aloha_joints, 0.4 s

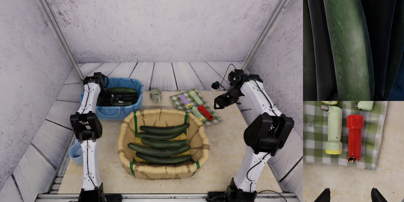R joints -8 117 116 -77 -10 -33, 437 -345 175, 23 11 -97, 42 -91 -1, 48. L joints 5 146 148 -82 10 99, 525 315 108, 20 -17 -96, -97 7 -22, 35. Camera -70 61 803, 66 -1 -75, -3 -100 -1
[0.079, 2.547, 2.583, -1.423, 0.177, 1.728, 0.39, -0.140, 2.046, 2.018, -1.352, -0.171, -0.581, 0.55]

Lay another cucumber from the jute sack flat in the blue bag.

[0.079, 2.537, 2.602, -1.463, 0.231, 1.735, 0.32, -0.140, 2.046, 2.018, -1.352, -0.171, -0.581, 0.54]
